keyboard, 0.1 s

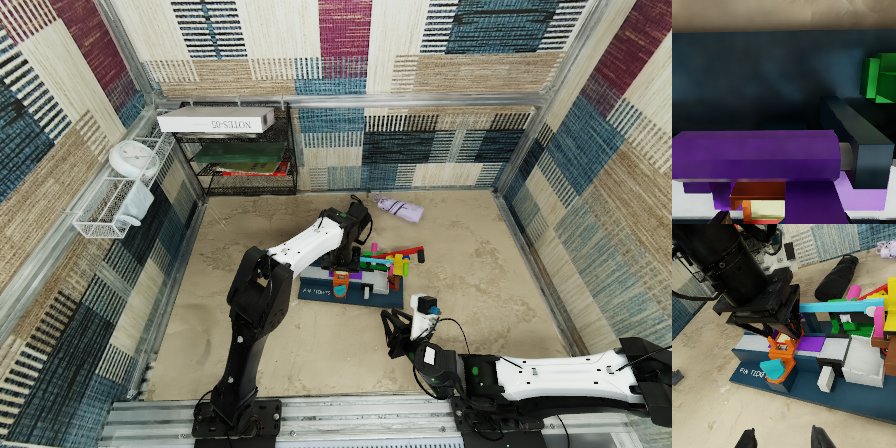R 120 695 292, -44 26 86, 85 42 32, 29. L 9 784 469, 2 99 13, 99 0 -12, 50. Camera 863, -1 78 63, 100 1 0

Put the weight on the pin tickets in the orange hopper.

R> x1
